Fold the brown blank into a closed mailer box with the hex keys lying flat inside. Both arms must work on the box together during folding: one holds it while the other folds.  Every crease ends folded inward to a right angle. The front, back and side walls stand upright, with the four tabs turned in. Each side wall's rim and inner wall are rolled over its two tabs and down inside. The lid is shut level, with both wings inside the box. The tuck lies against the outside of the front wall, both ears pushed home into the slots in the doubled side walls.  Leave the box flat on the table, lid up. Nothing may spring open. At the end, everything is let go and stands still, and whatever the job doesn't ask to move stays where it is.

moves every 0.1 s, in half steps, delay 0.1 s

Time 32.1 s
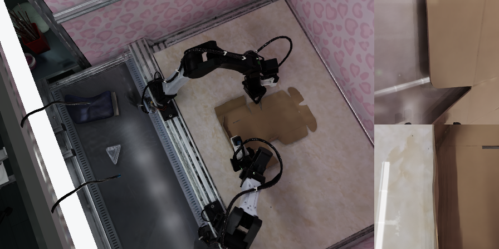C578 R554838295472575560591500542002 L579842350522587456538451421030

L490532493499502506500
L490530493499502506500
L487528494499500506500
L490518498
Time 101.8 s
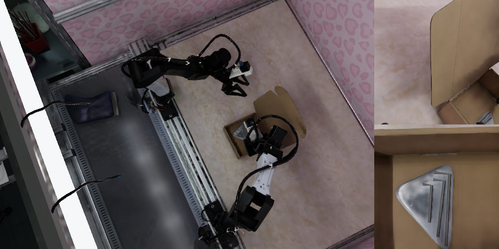C578 R572828306480587545592501538042 L565814353584535459473462412062

R602368454545564536508
R602374459552570541506
R597372470557568544509
R598364474561568541506
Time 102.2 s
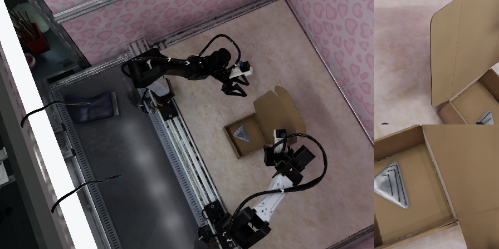C578 R591814293492576564599513498054 L565814353584535459473462412062

R607354478565570536508
R612348476567570532505
R579372494556548521500
R547398513544524509500
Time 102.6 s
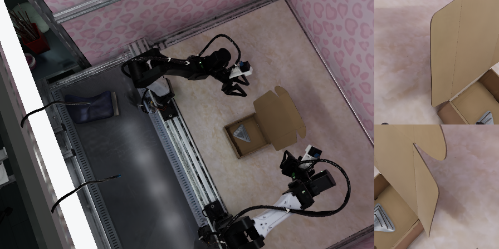C578 R609801283511562578586534461061 L565814353584535459473462412062

R519418526533504500500
R509428528527496493500
R508432526523494488500
R508434526522494486500
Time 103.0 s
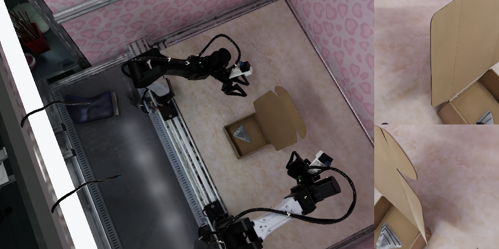C578 R610799283511559580581541459061 L565814353584535459473462412062

R510434526523492484500
R511434525523492484500
R510438522520492485500
R506452516515494487500
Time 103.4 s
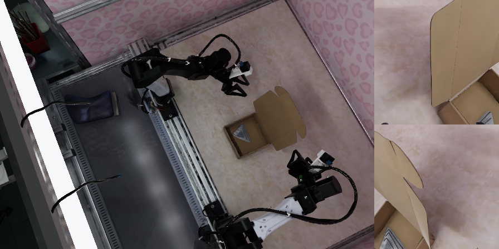C578 R611795285512554584583541462061 L565814353584535459473462412062

R502472510509496491500
R500490504
hold
R500504500
